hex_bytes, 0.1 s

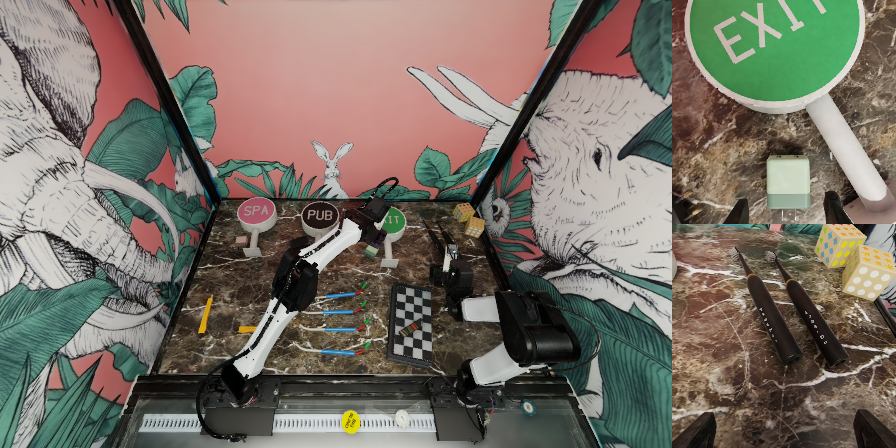R 396 822 494, 22 48 85, 97 -18 -16, 80. L 144 790 588, 29 85 43, 83 0 -55, 42. Camera 892, 1 77 64, 100 -1 0

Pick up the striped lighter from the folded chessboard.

7F77D677E7BB79E83A87578A7EA7C27CB7F8866B26
